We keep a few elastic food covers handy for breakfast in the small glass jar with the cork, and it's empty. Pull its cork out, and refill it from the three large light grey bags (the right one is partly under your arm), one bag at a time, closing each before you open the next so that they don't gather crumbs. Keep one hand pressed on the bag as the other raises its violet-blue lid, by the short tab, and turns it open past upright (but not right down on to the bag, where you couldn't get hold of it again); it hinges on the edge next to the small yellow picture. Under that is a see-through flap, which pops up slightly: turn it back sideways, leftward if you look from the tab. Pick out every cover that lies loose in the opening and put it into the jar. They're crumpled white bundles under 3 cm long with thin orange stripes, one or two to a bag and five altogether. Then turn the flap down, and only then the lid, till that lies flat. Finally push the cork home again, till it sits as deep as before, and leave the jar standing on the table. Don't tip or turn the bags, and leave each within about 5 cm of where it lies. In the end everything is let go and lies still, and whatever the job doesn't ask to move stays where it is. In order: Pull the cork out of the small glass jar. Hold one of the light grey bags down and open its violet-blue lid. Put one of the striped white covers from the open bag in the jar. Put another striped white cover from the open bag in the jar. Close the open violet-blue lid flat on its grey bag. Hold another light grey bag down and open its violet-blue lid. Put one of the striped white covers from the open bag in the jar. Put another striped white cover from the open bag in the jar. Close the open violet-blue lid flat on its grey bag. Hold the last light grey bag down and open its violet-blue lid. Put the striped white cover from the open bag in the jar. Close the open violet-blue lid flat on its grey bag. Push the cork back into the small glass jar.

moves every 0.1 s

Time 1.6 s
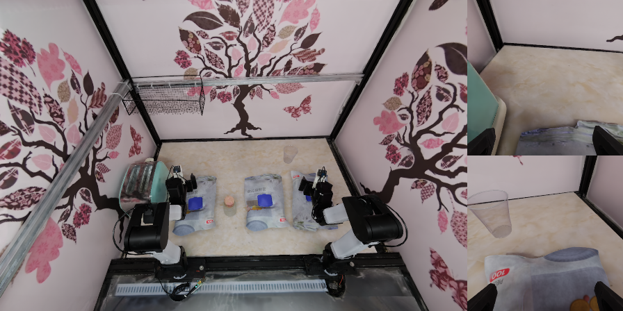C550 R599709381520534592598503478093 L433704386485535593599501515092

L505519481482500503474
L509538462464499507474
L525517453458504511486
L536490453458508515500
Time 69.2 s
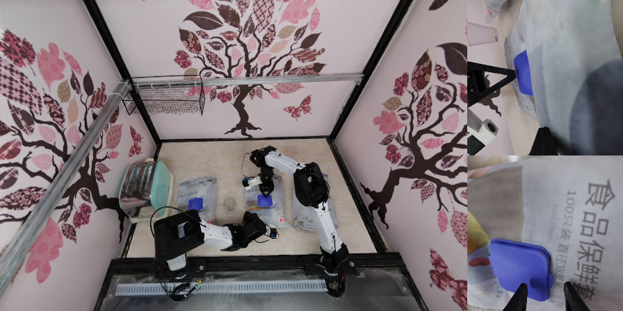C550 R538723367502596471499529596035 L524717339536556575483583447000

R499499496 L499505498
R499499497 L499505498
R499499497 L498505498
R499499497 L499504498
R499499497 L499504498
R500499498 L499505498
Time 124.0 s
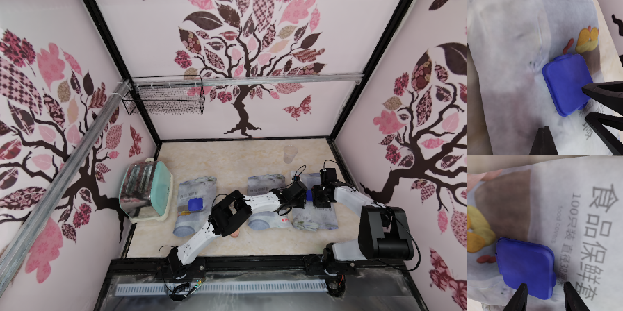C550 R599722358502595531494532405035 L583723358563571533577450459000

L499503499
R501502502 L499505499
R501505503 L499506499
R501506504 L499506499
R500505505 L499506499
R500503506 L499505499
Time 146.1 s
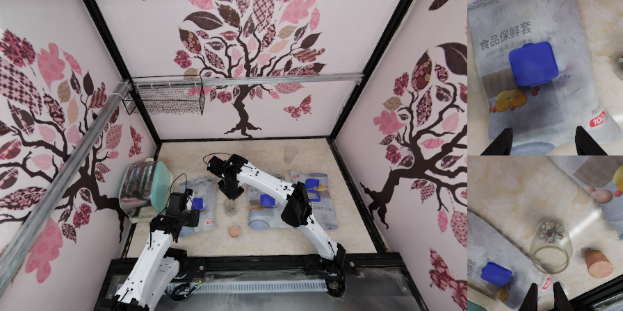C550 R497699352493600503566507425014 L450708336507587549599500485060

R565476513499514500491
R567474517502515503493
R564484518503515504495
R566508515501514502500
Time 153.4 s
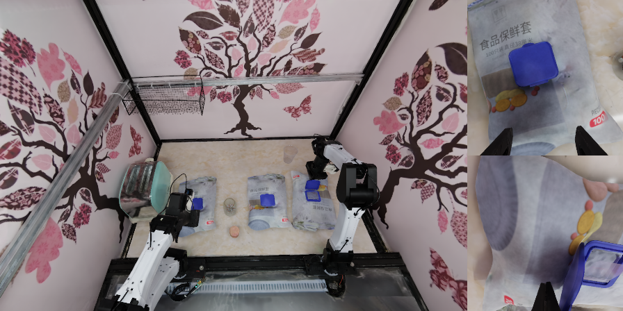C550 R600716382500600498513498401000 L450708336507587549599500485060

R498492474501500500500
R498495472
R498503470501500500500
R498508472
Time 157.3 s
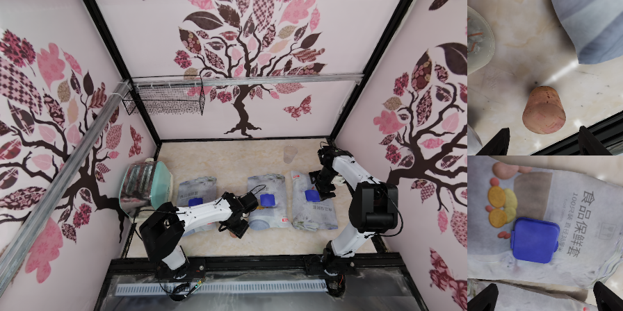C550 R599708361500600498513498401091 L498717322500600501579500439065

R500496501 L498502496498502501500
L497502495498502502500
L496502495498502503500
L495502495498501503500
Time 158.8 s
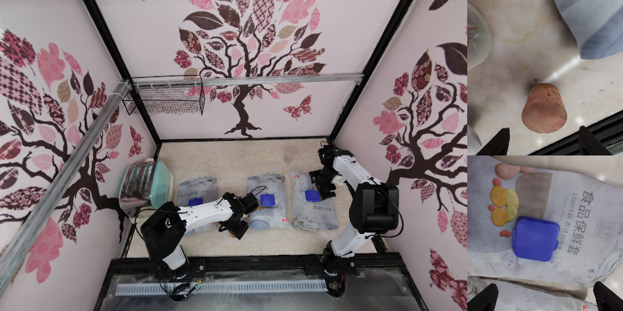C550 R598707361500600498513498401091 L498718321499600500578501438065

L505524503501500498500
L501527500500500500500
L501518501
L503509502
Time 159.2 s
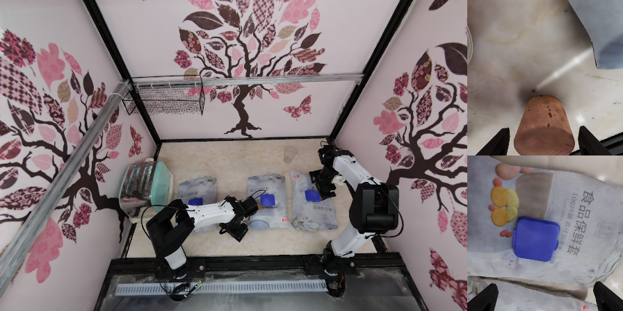C550 R599707361500600498513498401091 L497725321497600499578501438065

L504503503501499498495
L503502502501499498495
L502502501501499499490
L501502501501499499490
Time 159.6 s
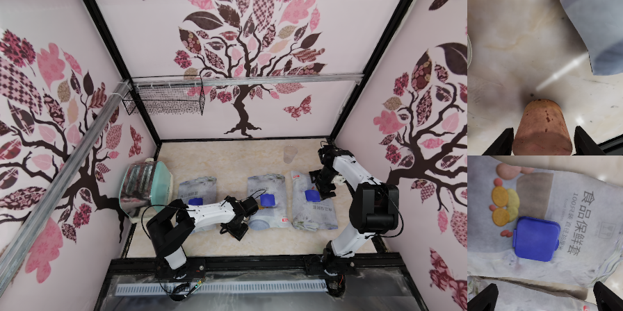C550 R599707361500600498513499401091 L498725321499600500578501438056

L500502501500499499490
L500502500500500500490
L500501500500500500490
L500500501500499500490
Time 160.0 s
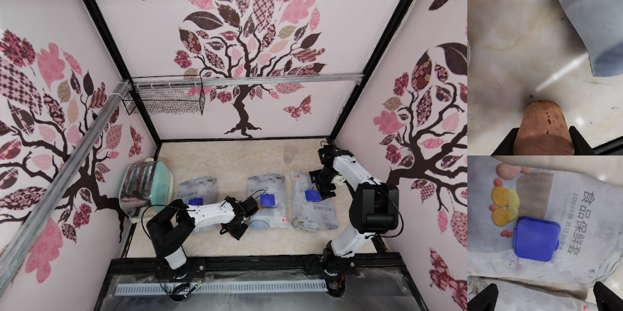C550 R599707361500600498513499401091 L498725321499600500578501438047

L500500500500500500495
L500500500500500500495
L490485494497500504495
L481469488494500509505
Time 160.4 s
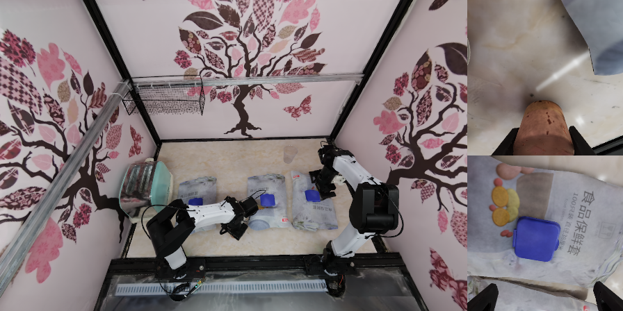C550 R599707361500600498513499401091 L497725320497600498578501438046

L484442490495501507500
L492419495498501503500
L499411507501504498500
L498416514502506497500
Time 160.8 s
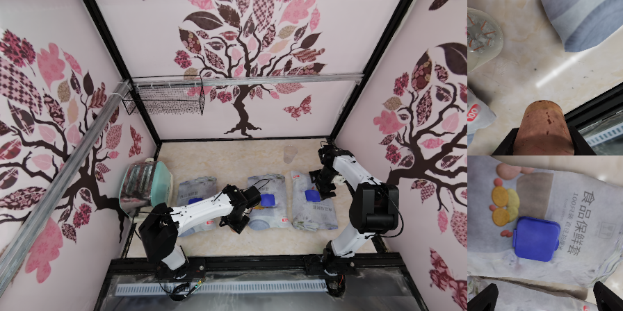C550 R599707361500600498513499401091 L500702322499600499577500436046

L490442534501505499500
L483463552501503500500
L478492564499500502500
L479511568499499503500
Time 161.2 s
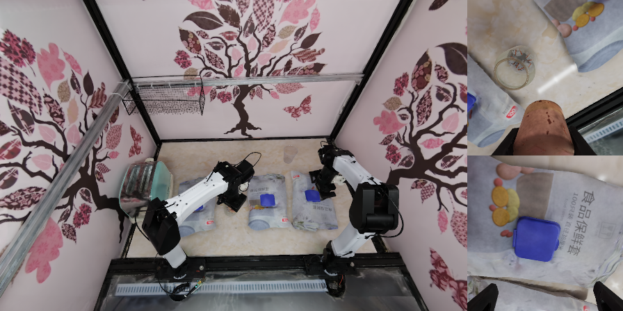C550 R599707361500600498513499401091 L496692340502600501580499439046

L483520546498501503500
L489520528499503501500
L496509513501504500500
L499502506501504499500
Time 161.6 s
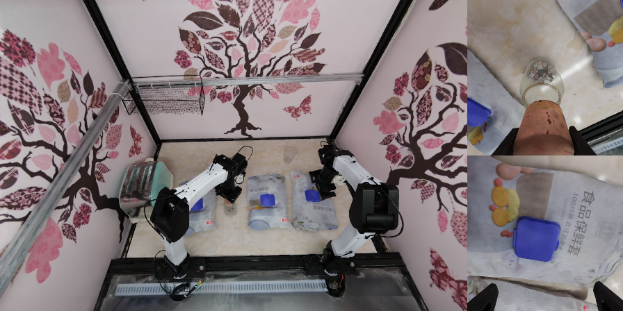C550 R599707361500600498513499401091 L493698349499600499580500440046

L500500503
L499500503
L498500502
L498500502
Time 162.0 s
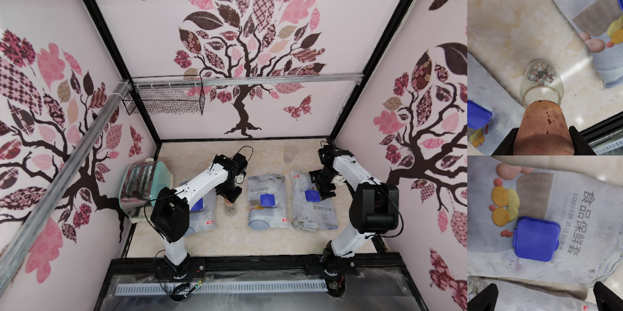C550 R599707361500600498513499401091 L493698349500600499579500438046

L498499502
L498499502
hold
hold
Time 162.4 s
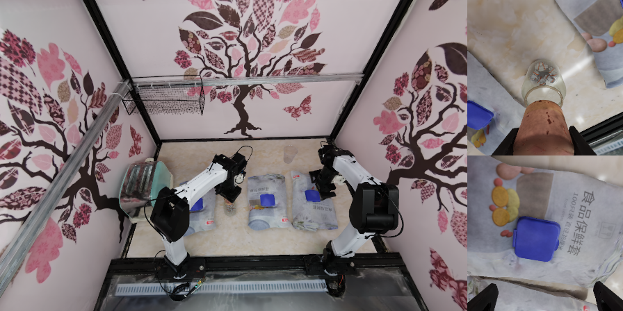C550 R599707361500600498513499401091 L493699350500600499578500438046

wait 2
L502504501
L504510502499500501500
L503513500
L501514499499500502500
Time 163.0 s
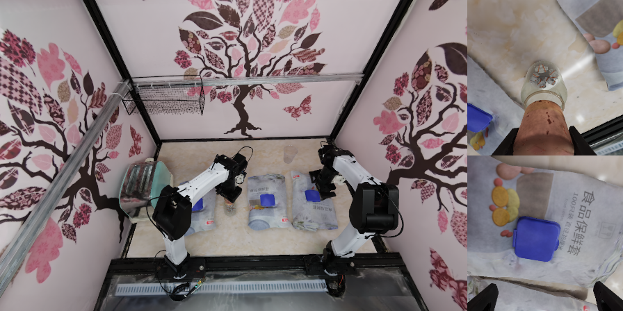C550 R599707361500600498513499401091 L493701350499600498578500438046

L501509497
L501505497
L501504498
L500504498
L500504498
L500504498
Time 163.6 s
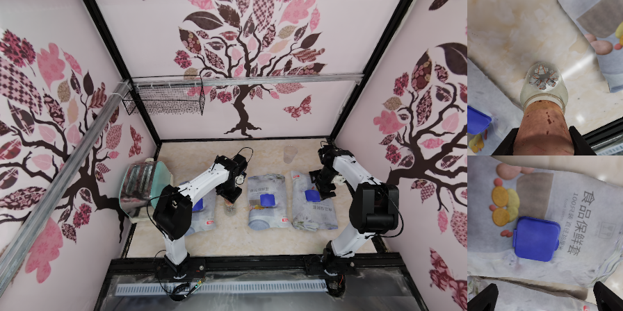C550 R599707361500600498513499401091 L493702350499600498578500438046

L499503498
L500502498
L501504500
L502505501501499499500
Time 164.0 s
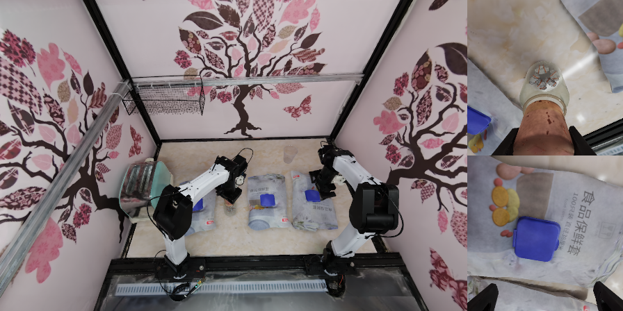C550 R599707361500600498513499401091 L493703350498600498578500438046

L502508501
L502509501
L504507504
L505507506
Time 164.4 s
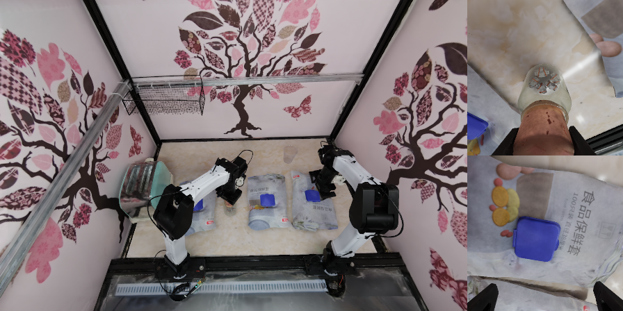C550 R599707361500600498513499401091 L493705350498600498579500438046

L504508504500500500500
L503508503
L502505502
L502504501
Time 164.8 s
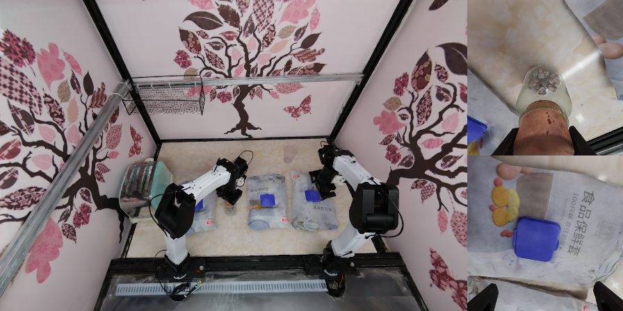C550 R599707361500600498513499401091 L493707351497600497579500438046

L502504501
L502504501
L502504501
L502504501
L502504501
L502504501
L501504501
L501504501
L501504501
L501504501
L501504501
L501504501499500499530
L501504501499500499530
L501501501499500499518
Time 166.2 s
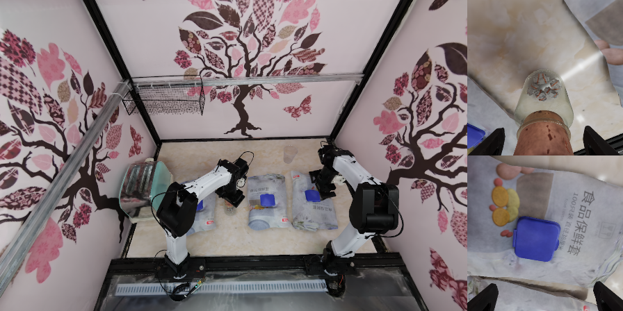C550 R599707361500600498513499401091 L494709351497600497579501438075

L500495499
L499493499
L500493499
L497485495499500501517
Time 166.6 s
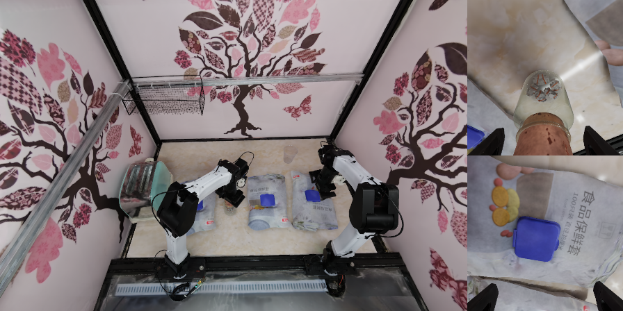C550 R599707361500600498513499401091 L494710351497600497579500438075

L494476491497500502517
L496467494499500501509
L498461498
L500463500502500499500
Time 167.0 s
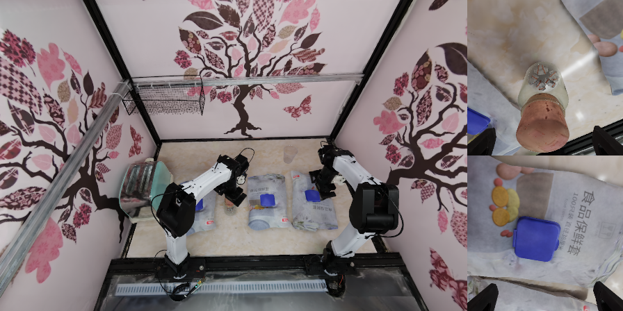C550 R599707361500600498513499401091 L493703351496600496579500438091

L500468501502500498500
L498479498
L498487497
L498491497
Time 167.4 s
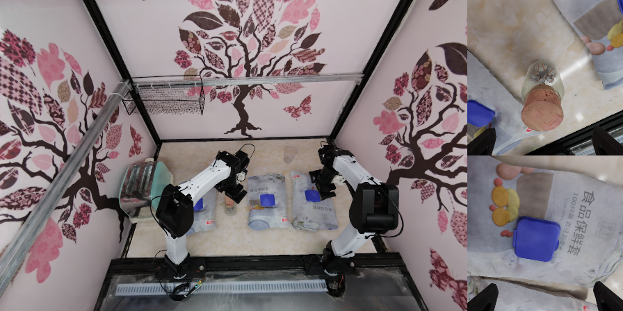C550 R599707361500600498513499401091 L494697351497600497579500438091

L499492498
L500492499
L500492500
L500493500
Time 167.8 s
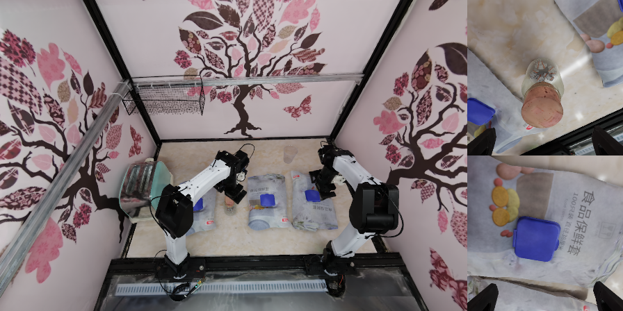C550 R599707361500600498513499401091 L494697351497600496579500438091

L500495500
L500497500
hold
hold
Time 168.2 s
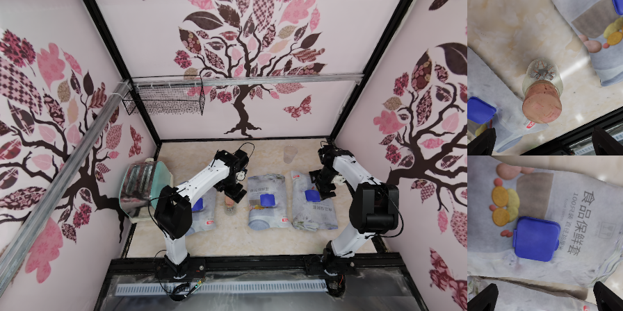C550 R599707361500600498513499401091 L494695351498600498579500438091

hold
hold
hold
hold
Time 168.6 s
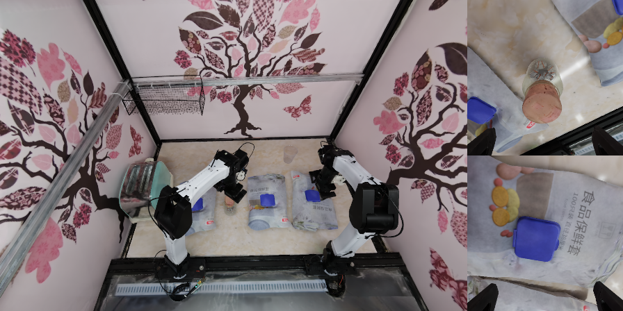C550 R599707361500600498513499401091 L494695351498600498579500438091

hold
hold
hold
hold
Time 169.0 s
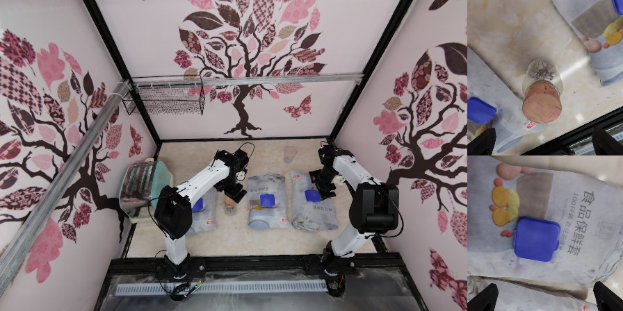C550 R599707361500600498513499401091 L494695351498600498579500438091

hold
hold
hold
hold
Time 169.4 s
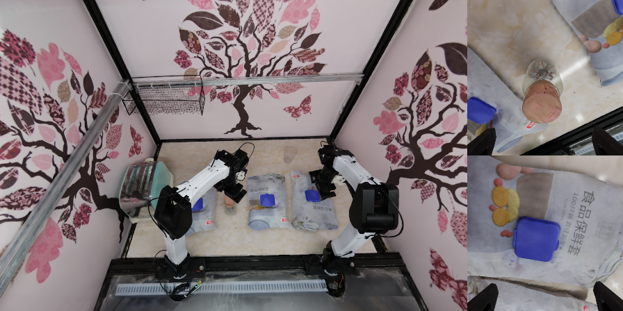C550 R599707361500600498513499401091 L494695351498600498579500438091

done
